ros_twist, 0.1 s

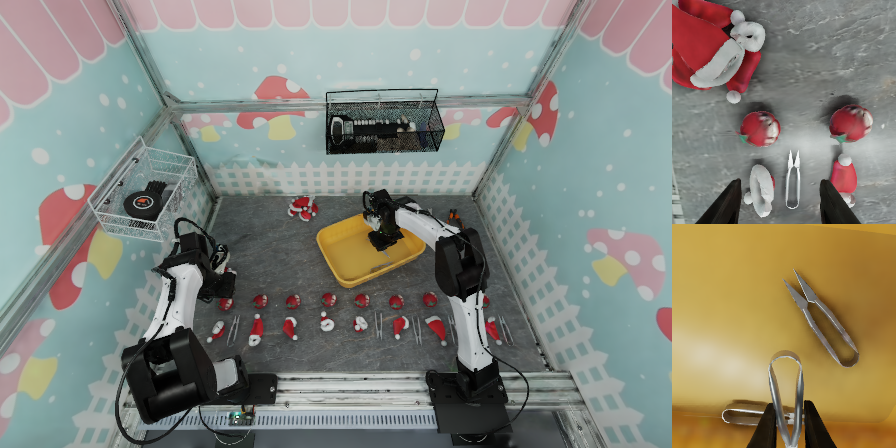R 432 -115 63, 14 7 -99, 50 -87 1, 17. L 237 374 122, 20 1 -98, 0 -100 -1, 50. Camera -121 42 884, 63 0 -78, -1 -100 0

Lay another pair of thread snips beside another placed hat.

right_twist: {linear: {x: -0.059, y: 0.109, z: 0.027}, angular: {x: 0.00, y: 0.02, z: -0.70}}
right_gripper: {position: 0.012}
left_twist: {linear: {x: 0.000, y: 0.000, z: 0.000}, angular: {x: 0.00, y: 0.00, z: 0.00}}
left_gripper: {position: 0.050}
